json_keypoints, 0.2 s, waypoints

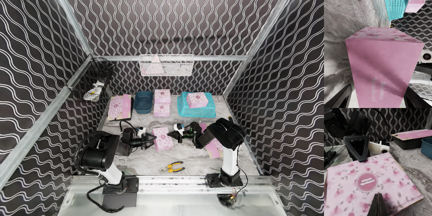R 278 5 82, 11 99 -13, 99 -12 -10, 0. L 248 115 64, 20 -94 -27, 10 -26 96, 78. Camera -60 72 799, 63 -3 -78, -5 -100 0
{"right": {"points": [264.3, -113.3, 96.8, 267.6, 6.2, 82.5, 287.4, 3.8, 80.6]}, "left": {"points": [223.8, 228.0, 96.6, 252.7, 102.4, 110.8, 242.5, 127.7, 16.7]}}

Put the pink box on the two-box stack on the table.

{"right": {"points": [263.0, -113.9, 94.6, 266.6, 5.4, 78.9, 286.3, 2.9, 76.6]}, "left": {"points": [229.7, 224.9, 101.8, 260.1, 98.9, 118.6, 252.0, 126.2, 19.0]}}
